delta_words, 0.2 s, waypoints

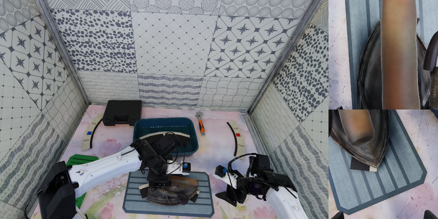R 252 701 230, -56 79 24, 41 1 91, 79. L 40 693 271, 42 91 1, -10 5 -99, 74. Camera 820, 2 72 69, 100 -2 0

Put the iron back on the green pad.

R tipaway 0 open 1 L left 25 down 14 near 13 tipnear 3 tipleft 7 open 1
